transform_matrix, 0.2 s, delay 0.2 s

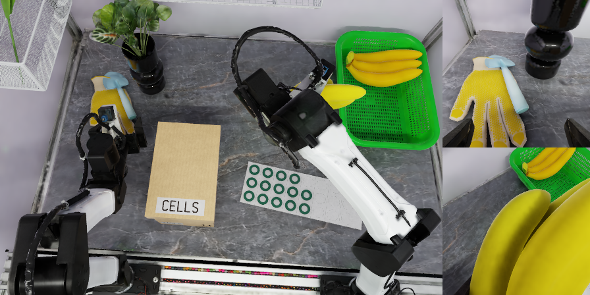R 374 -98 277, 62 -34 -71, -55 -83 -8, 68. L 393 342 92, 91 12 -40, 13 -99 0, 91. Camera 43 53 901, 34 2 -94, 6 -100 0
right matrix: 0.559 -0.548 0.622 0.374 -0.439 -0.832 -0.339 -0.098 0.704 -0.084 -0.705 0.277; gripper: 0.068
left matrix: 0.395 0.129 0.910 0.393 0.047 -0.992 0.120 0.342 0.918 -0.005 -0.397 0.092; gripper: 0.091

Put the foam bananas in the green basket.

right matrix: 0.405 -0.817 0.411 0.431 -0.638 -0.574 -0.513 -0.223 0.655 -0.054 -0.754 0.258; gripper: 0.063
left matrix: 0.394 0.129 0.910 0.393 0.047 -0.992 0.120 0.342 0.918 -0.005 -0.397 0.092
